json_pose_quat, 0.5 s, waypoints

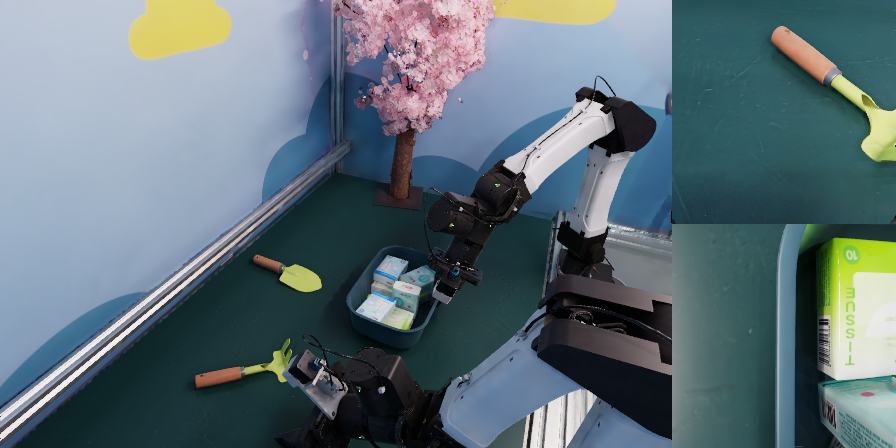R 253 -19 64, 23 38 -90, 97 -3 24, 5. L 376 307 59, 88 3 -47, 6 -100 4, 95. Camera 157 611 651, 38 -74 -56, -89 -46 0
{"right": {"position": [0.253, -0.019, 0.064], "rotation": [0.050, -0.682, -0.695, -0.221], "gripper": 0.005}, "left": {"position": [0.376, 0.307, 0.059], "rotation": [0.002, 0.857, 0.037, 0.515], "gripper": 0.095}}

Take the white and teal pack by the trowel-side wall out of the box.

{"right": {"position": [0.246, -0.012, 0.053], "rotation": [0.068, -0.676, -0.704, -0.209], "gripper": 0.036}, "left": {"position": [0.368, 0.308, 0.065], "rotation": [0.001, 0.865, 0.036, 0.500]}}
